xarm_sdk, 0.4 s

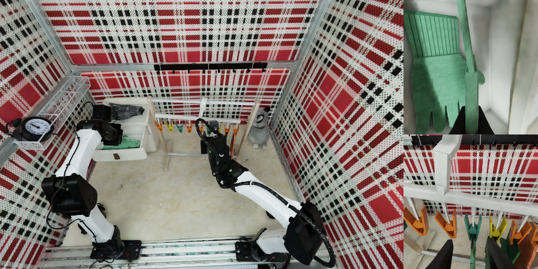R 385 -92 326, 98 13 -14, 13 -99 -1, 41. L 440 355 231, 53 8 -85, 85 -5 53, 8. Camera -122 -62 885, 67 1 -75, 1 -100 0
right.set_servo_cartesian([385.3, -92.1, 326.3, -175.3, -81.7, 3.0])
right.set_gripper_position(388)
left.set_servo_cartesian([440.4, 355.3, 230.9, 148.1, -5.3, 90.2])
left.set_gripper_position(77)

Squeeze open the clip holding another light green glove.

right.set_servo_cartesian([385.3, -92.1, 326.3, -175.2, -81.7, 3.0])
right.set_gripper_position(398)
left.set_servo_cartesian([437.4, 356.5, 231.2, 147.9, -4.8, 90.6])
left.set_gripper_position(0)
